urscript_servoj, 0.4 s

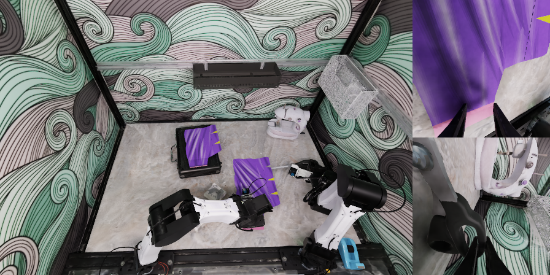R joints -24 113 22 78 -12 -97, 390 -439 69, 96 -19 -20, 21 3 98, 10. L joints -71 114 72 -22 1 -73, 140 -129 22, 12 -42 -90, -2 -91 42, 37. Camera -116 75 884, 64 -1 -77, -2 -100 -1
servoj([-0.4179, 1.9694, 0.3814, 1.3676, -0.2118, -1.6891]) # right
rq_move(227) # right
servoj([-1.2478, 1.9969, 1.2552, -0.3829, 0.0189, -1.2691]) # left
rq_move(155) # left

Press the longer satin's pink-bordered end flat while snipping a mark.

servoj([-0.5498, 1.9404, 0.4730, 1.2824, -0.3322, -1.7516]) # right
rq_move(255) # right
servoj([-1.2316, 1.9772, 1.3006, -0.4724, 0.0472, -1.2546]) # left
rq_move(157) # left
